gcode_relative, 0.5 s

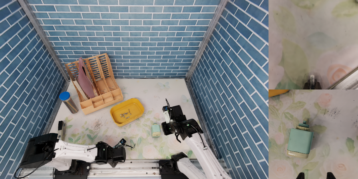R 189 -251 170, 40 11 -91, 27 -96 0, 30. L 62 60 14, 21 -17 -96, -65 -76 -1, 4. Camera -122 -51 901, 63 -1 -77, -1 -100 1

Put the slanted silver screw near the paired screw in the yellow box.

T1 G91 G1 X0.0 Y0.0 Z0.0 A0.0 B0.0 C0.0 S29.6
T2 G91 G1 X13.9 Y-3.9 Z81.1 A0.1 B0.1 C-0.1 S1.8
